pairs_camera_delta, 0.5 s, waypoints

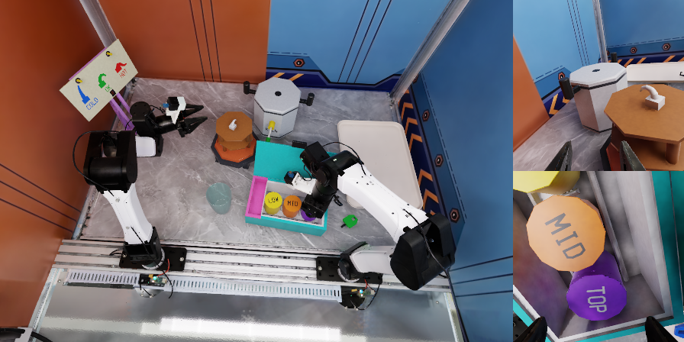R 184 101 863, -3 46 89, 51 -76 41, 78. L -183 -192 917, 93 -32 17, 36 90 -27, 40. Camera 913, 2 -46 -89

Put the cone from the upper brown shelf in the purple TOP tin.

R: position x=-3 y=+1 z=+12 rotation rx=+1.2 ry=-0.7 rz=+0.4 grip=+1 | L: position x=+0 y=+0 z=+0 rotation rx=+0.1 ry=+0.0 rz=+0.0 grip=-1
